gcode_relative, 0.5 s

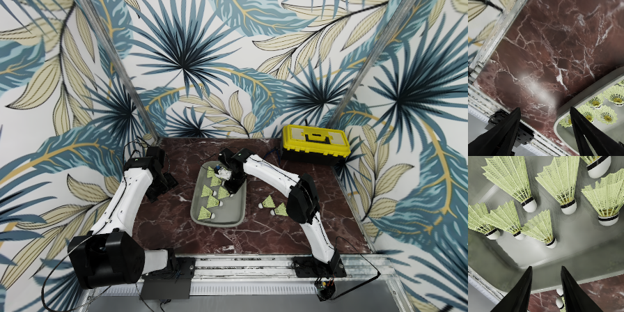R 308 49 93, -4 15 -99, 83 -55 -12, 42. L 261 344 159, 12 11 -99, 70 -72 0, 74. Camera -43 58 798, 62 -2 -78, -1 -100 2

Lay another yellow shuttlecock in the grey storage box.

T1 G91 G1 X-7.9 Y-18.4 Z6.7 A-2.5 B2.6 C-19.3 S43.6
T2 G91 G1 X0.0 Y0.0 Z0.0 A0.0 B0.0 C0.0 S73.9
